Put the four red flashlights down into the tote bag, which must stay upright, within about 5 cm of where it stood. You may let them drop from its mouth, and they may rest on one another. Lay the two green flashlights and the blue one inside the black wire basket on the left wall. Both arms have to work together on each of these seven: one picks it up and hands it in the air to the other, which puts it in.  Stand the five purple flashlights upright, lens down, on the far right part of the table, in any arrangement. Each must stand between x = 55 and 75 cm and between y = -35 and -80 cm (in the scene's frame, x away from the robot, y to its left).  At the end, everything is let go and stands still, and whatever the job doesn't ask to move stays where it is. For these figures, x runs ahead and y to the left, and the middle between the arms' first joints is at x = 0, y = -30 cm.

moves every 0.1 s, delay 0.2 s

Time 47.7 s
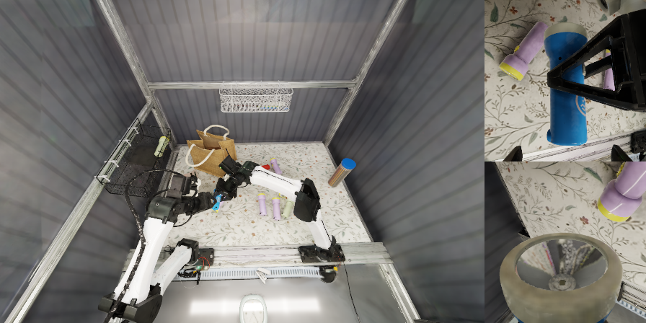C551 R466681338434571477575563480035 L464667326541582539587451510061

hold
hold
R502502499
R502502499
R502502499
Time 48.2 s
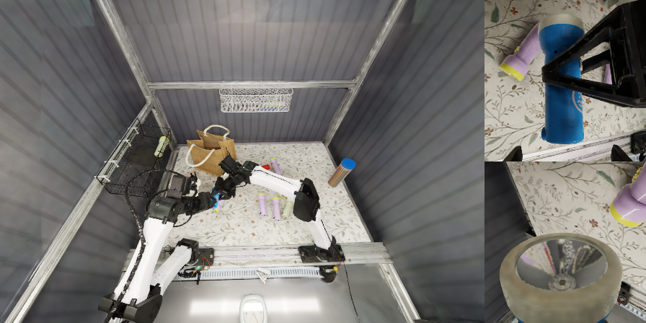C551 R465680339432570477573565480035 L464667326541582539587451510061

R502502499
R501501499
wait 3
L504507511503497500500
R500500500 L508514522506494499500
L511523523504495499500
L512524523503495499500
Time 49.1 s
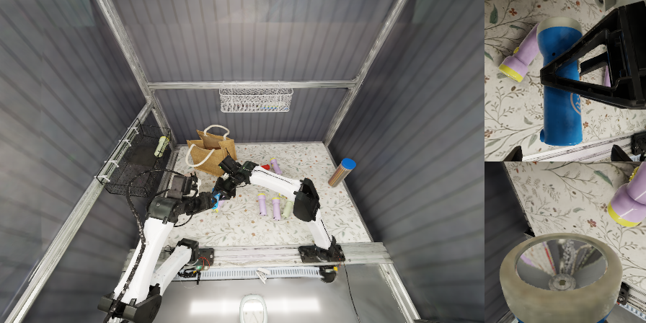C551 R465680339432570477574565480035 L465669327542582540587451510061

L511519518502497499500
L509516514501498500500
L505508509
L502504505501499500500
L500501502500499500460
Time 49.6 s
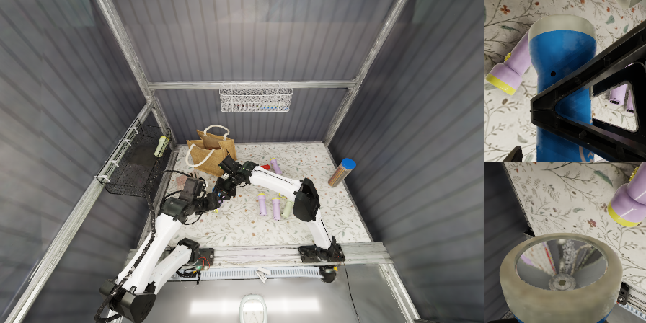C551 R465680339432570477574565480035 L469679332541582540587451511061

L500501501499500500460
L501501501499501500476
L502500501500501499481
R501499501500500500521 L503499500500502499481
R501499501500500500521 L503499499500502499481
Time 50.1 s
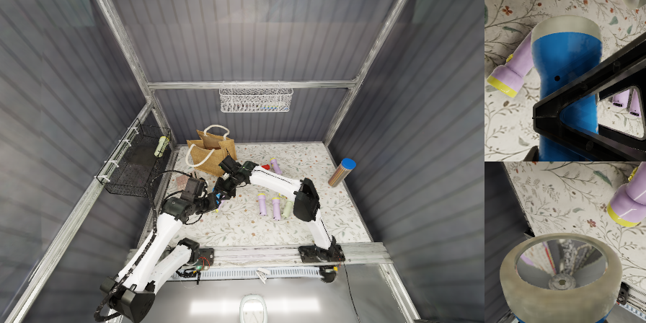C551 R465680339432570477574565480035 L469680332540583540587452512037

R501498501500500500515 L502500499
R501498500 L502500499
R516490501499498498500 L502500499
R530482501498497497500 L503500499
R548481511504503490500 L494492490497507501490
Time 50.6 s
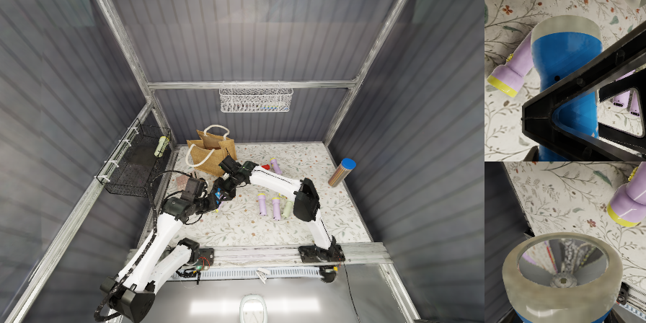C551 R466680339433570477574564480054 L469680332540583540587453512037

R561480520511510486500 L485484482496511503490
R572489517513514481500 L463466491503508513490
R578503511511516478500 L449451503512505522490
R580518504509513477500 L444444509515505526490
R579526502507510477500 L442445510514505527490
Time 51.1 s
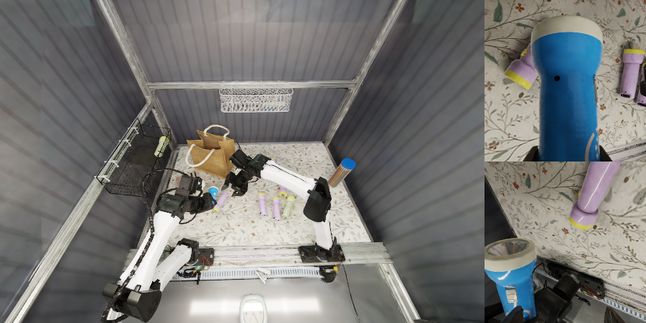C551 R486676344443581490581553475054 L461672331535585540591459507037

R580527502506508478495 L439449508510505528490
R580524502506507479495 L438452509507505528490
R581522500505506480500 L437455508504505528490
R581522499504504480500 L435455507503504528490
R581522498503503480500 L433457506500503528490
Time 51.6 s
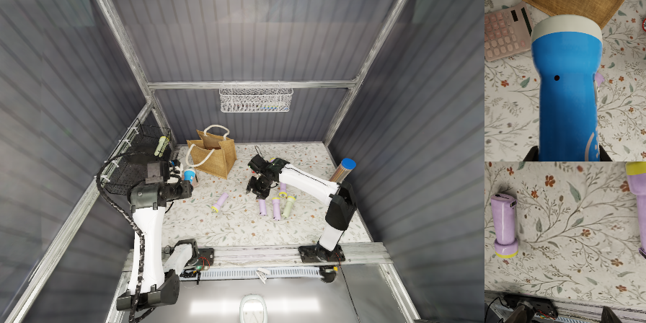C551 R516686344465594500588532465050 L436649338507583555599489505037

R581524496502502480500 L432459506498502528490
R580523494500502480500 L430462505496502528490
R579521493499502480500 L429463504494500527490
R570518494498501481500 L434470503493500525490
R563516493498500482500 L440475504493499522490
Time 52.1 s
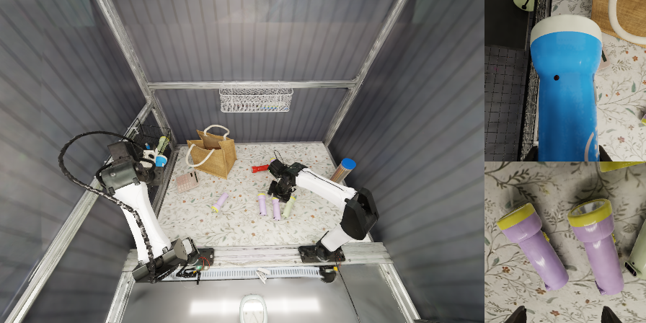C551 R543695344484599503589516458050 L410635343481582555598518507037

R545513493498501488500 L455485505497499514490
R532510494498503493500 L466489509502498507490
R519505495498502496500 L480492507504499503490
R511502496499500497500 L489490506505499502490
R507501496499499497500 L496489505505500502490
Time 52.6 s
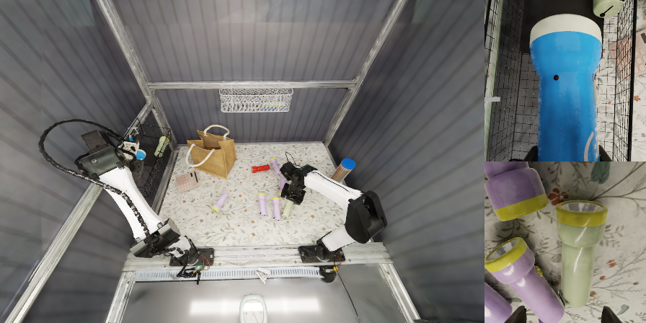C551 R561701343497600501588503452050 L390629346465580549593536508037

R507501495499498497500 L497488504505500502490
R507501495499498497500 L497489504505500502490
R507501495499498497500 L497490504505500502490
R506501495 L498492504504500502490
R505500496 L498495502
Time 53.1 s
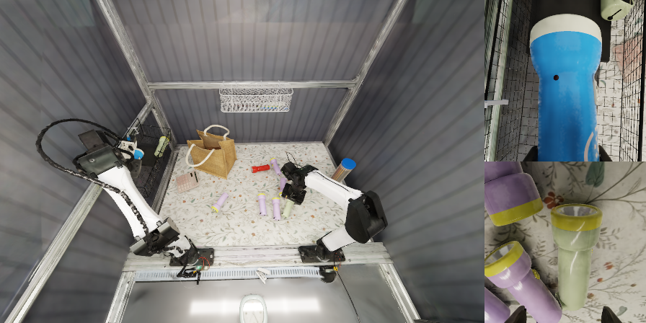C551 R562701344498600501588502452050 L389628347464579551593536509037

R504500496 L499496501
R503500497 L500498500
R502500498
hold
hold
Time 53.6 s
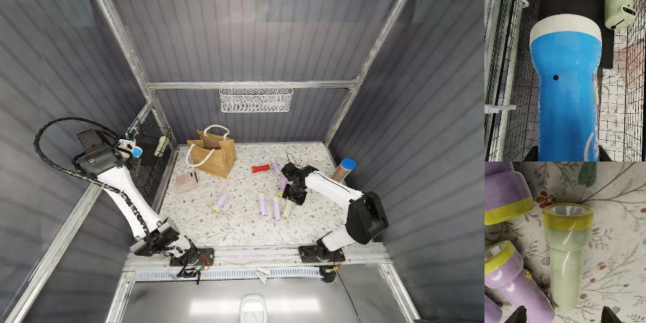C551 R563701342500600500588500453050 L388627347464577553592537509037

hold
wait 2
R496516510504503503500 L492505505501502505490
R493532519507506505500 L483509512502505510490
R493544516506506504500 L480522514501505510490
R493547514505505504500 L479530515500505509490
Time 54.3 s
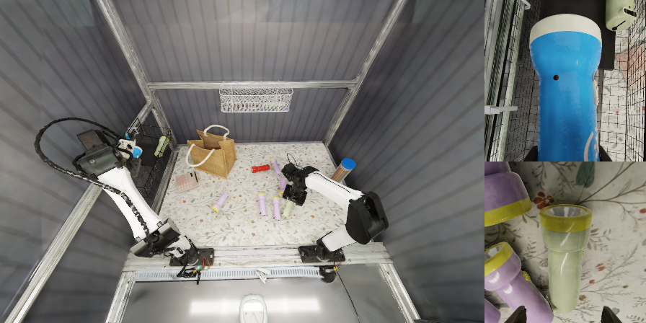C551 R564703343500600501588501452050 L388628348463576553592539509037

R494540509502504502500 L485531513500504506490
R495532506501503502500 L489527510501503504490
R495519506501503502500 L492517507502502503490
R496511503 L495511505502501502490
R497506502500502501470 L497504504
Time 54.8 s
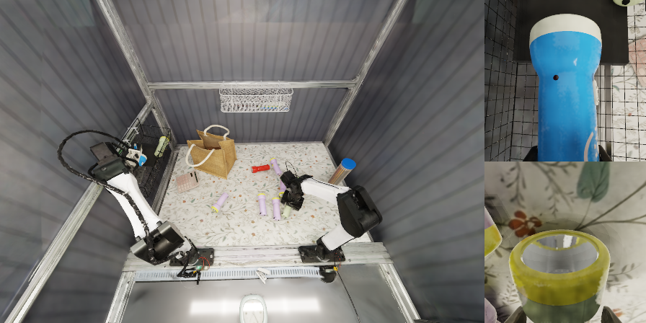C551 R564718343499600501587501450050 L383643351462576552590542503037

R498505500499501500470 L499502502501501500490
R498505500499500500485 L501501500500501499514
R498506500499500500486 L502501499500500498510
R501489491495501499486 L503502498499500498508
R504472483491502498490 L503502497
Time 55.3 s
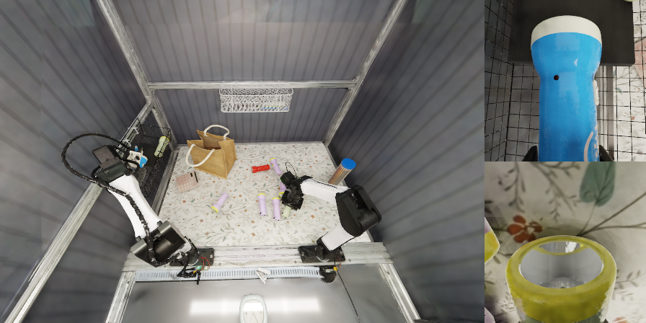C551 R564719343499600502587502450035 L382645351462575554590543504048

R483455490496505507490 L511497489494497495500
R460443503504508517490 L520492481490496491500
R432447518510509525490 L524475481492495491500
R413456527512509528490 L524468483494495491500
R406465527509507527490 L547481493499502481500
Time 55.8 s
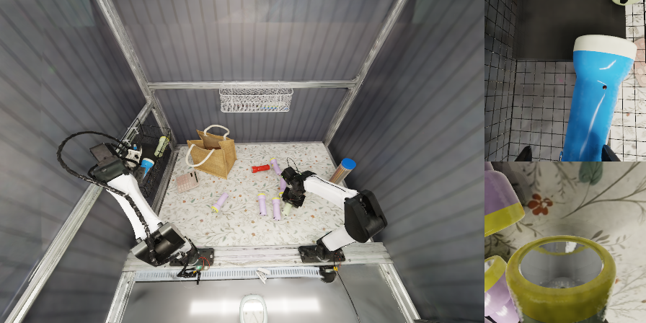C551 R558704344491599505584511447035 L385637349463576553591541505047

R404470527506506527490 L570496501504509471500
R405471525504505526490 L585516503503513467505
R405470524503504526490 L588521502501512467505
R405467522502502526490 L585521503501511471509
R404465521501501527490 L579518508502509474506
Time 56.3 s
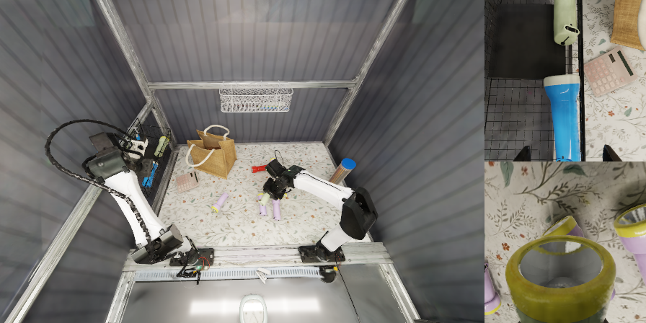C551 R525693352465593514576537447035 L408631350486577562598520497051

R406464519499500528490 L577523507500508474507
R407462517498498528490 L575526507498508474500
R416463514498496527490 L575530505494508474500
R423464512498495526490 L574532504492508474500
R444473510499496520490 L572535503490509475500
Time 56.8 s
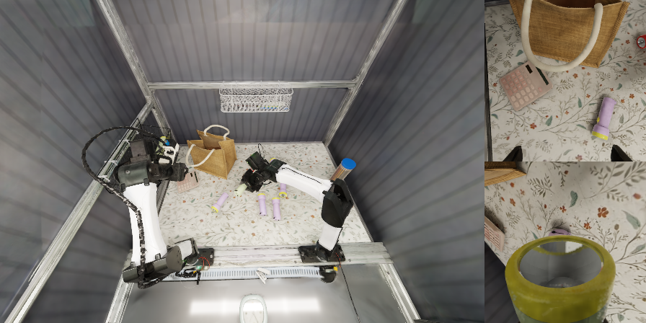C551 R494682359442580515564556447035 L441640351521576561597490479060

R459480511501496514490 L569538501488510476500
R473486507502497510490 L560538501487509480500
R479489504502497508490 L552538502486509483500
R482490501501497507490 L534536502486507490500
R482490501501497507490 L520537501486506496500
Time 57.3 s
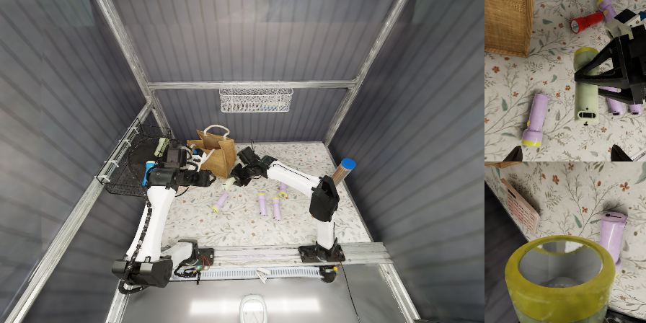C551 R484678362434574513559562448035 L465654350548575546588464468060

R482490501501497507490 L510527500490503499500
R483492501501498507490 L505517497493502500500
R485493501501498506490 L504509496496501500500
R489495500501499505490 L503507496496501500500
R493495500501499503490 L503508496495501500500
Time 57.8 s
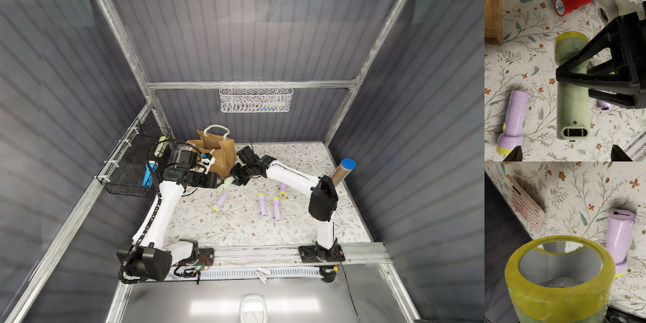C551 R482677363431572513557564449035 L471662351553576536584457468060

R497497501 L503508495495501500500
L502508495495501500500
L501507496496501500500
L500506497496500500500
L500503498
